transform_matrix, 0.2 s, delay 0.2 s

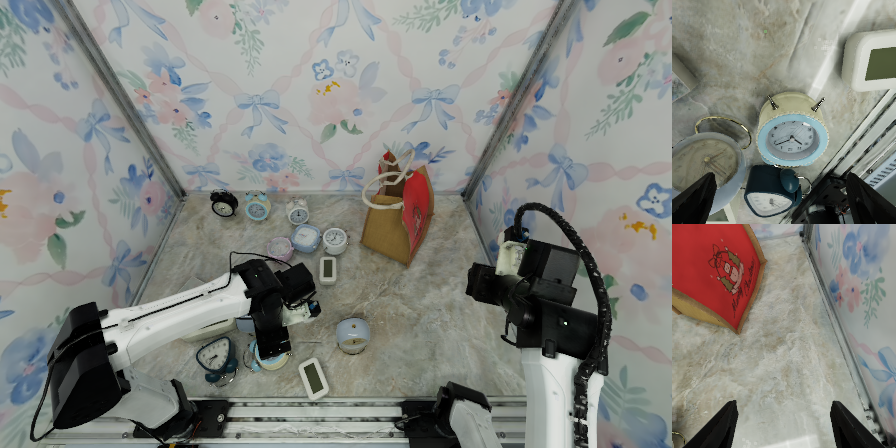R 230 -372 273, 67 -17 -73, -24 -97 0, 65. L 163 105 112, -3 10 -99, -94 -33 0, 91. Camera -46 -48 796, 63 0 -78, 0 -100 0
right matrix: 0.705 -0.240 0.668 0.230 -0.173 -0.971 -0.166 -0.372 0.688 0.002 -0.726 0.273; gripper: 0.065
left matrix: 0.330 -0.943 -0.033 0.163 -0.938 -0.332 0.095 0.105 -0.101 -0.001 -0.995 0.112; gripper: 0.091

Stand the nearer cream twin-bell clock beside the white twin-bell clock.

right matrix: 0.706 -0.238 0.667 0.230 -0.172 -0.971 -0.165 -0.372 0.687 0.001 -0.726 0.273; gripper: 0.066
left matrix: 0.282 -0.958 -0.051 0.148 -0.943 -0.287 0.169 0.120 -0.177 0.000 -0.984 0.095; gripper: 0.092
